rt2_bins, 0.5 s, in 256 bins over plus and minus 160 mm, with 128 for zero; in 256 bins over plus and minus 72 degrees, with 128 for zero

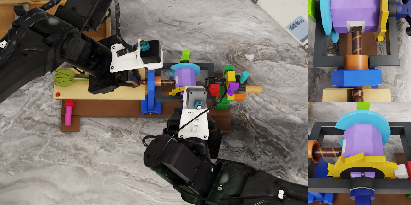R 255 -85 109, 86 3 -51, 2 -100 -3, 35. L 320 17 124, -1 -62 -79, -100 2 -1, 9. Camera -4 -6 834, 36 -2 -93, 1 -100 3

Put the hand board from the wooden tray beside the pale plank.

0 126 128 130 128 128 128 115 128 129 131 128 128 128 186
